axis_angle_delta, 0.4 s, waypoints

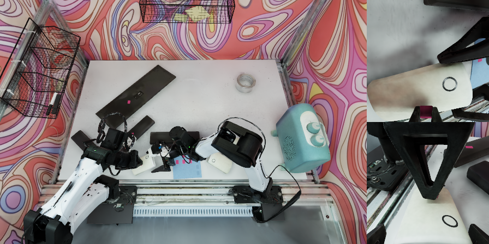R 132 144 52, -29 89 -35, 95 31 -1, 86. L 121 194 69, 13 -44 -89, 1 -89 45, 11. Camera -142 -2 945, 46 1 -89, 0 -100 -1

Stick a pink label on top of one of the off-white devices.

right position: 0.4 0.3 0.1; rotation: -0.52 0.39 -0.76 0.9; gripper: 5.5
left position: -0.1 0.4 -0.7; rotation: 0.48 0.19 0.86 2.1; gripper: 0.0
